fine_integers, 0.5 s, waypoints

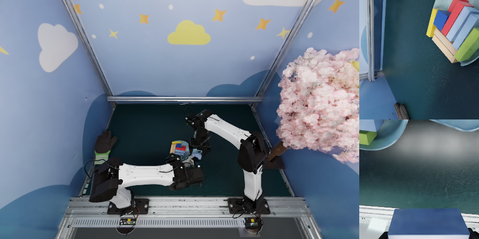R 229 -46 134, -32 13 -94, -4 -99 -12, 59. L 189 83 160, 81 18 -56, -52 -20 -83, 49. Camera -135 56 869, 64 -1 -77, 0 -100 1
22909,-4604,13366,-29761,357,4983,5894,18912,8265,15991,-18375,13495,-8060,4917

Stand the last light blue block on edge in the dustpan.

26512,-5134,13099,-28516,-12012,2059,4876,19712,17382,15979,-25215,9295,-6089,5010
